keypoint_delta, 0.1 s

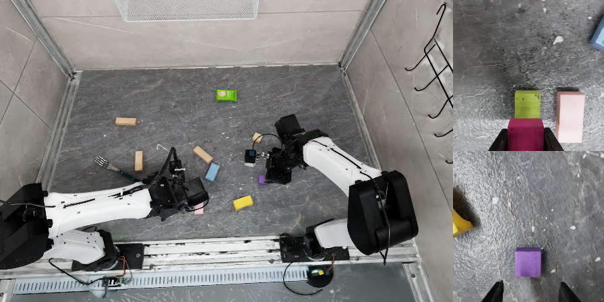R 144 805 342, -33 94 3, 14 1 99, 48. L -135 803 249, -3 94 34, 100 1 6, 29. Camera 862, 1 88 47, 100 -1 0

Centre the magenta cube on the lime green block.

R489513499500501505500501496 L501511503489500499510500500
